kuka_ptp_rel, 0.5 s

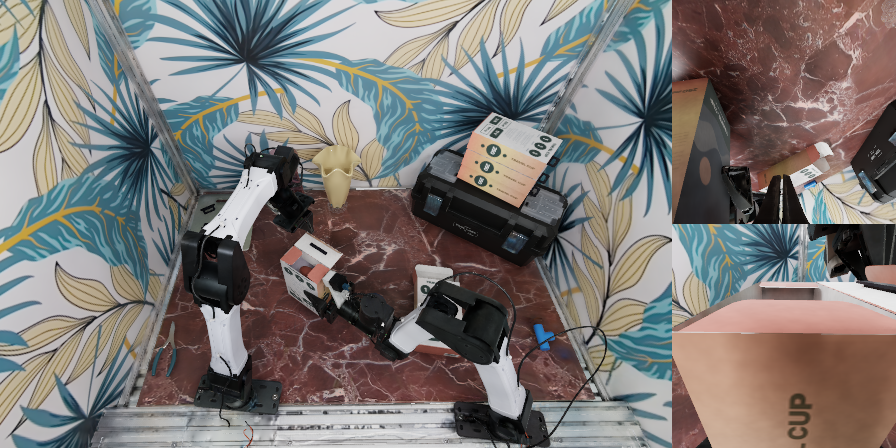R joints 61 123 45 79 2 -2, 251 150 114, 51 86 -2, 86 -51 -1, 56. L joints -9 110 107 -79 24 -67, 377 181 186, 5 -39 -92, 83 -50 26, 1. Camera -135 55 883, 61 6 -79, 10 -100 0

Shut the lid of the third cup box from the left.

R: PTP_REL {A1 0.00, A2 0.00, A3 0.00, A4 -0.01, A5 -0.03, A6 -0.07}
R: GRIP(54.5)
L: PTP_REL {A1 6.90, A2 0.26, A3 -13.44, A4 6.63, A5 19.09, A6 10.07}
